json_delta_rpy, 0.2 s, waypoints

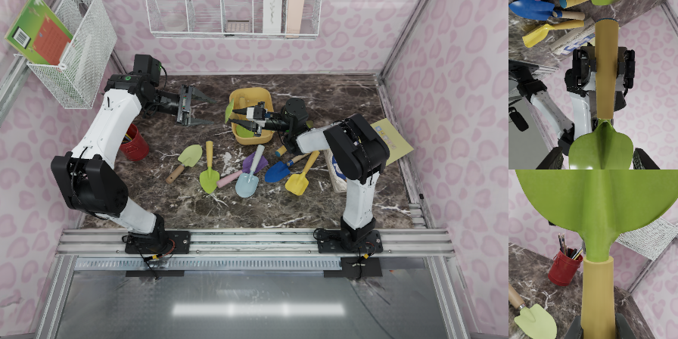R 335 58 222, 8 99 10, 87 -12 48, 23. L 301 117 287, 7 -91 -40, 87 -14 47, 51. Camera -185 -8 877, 46 0 -89, 0 -100 -1

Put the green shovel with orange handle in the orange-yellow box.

{"right": {"position": {"x": -0.1, "y": -0.1, "z": -0.4}, "rotation": {"roll": 0.0, "pitch": 0.1, "yaw": 0.0}, "grip": 0.00}, "left": {"position": {"x": 2.2, "y": -1.4, "z": -1.6}, "rotation": {"roll": 0.2, "pitch": -0.2, "yaw": 0.0}, "grip": 0.55}}
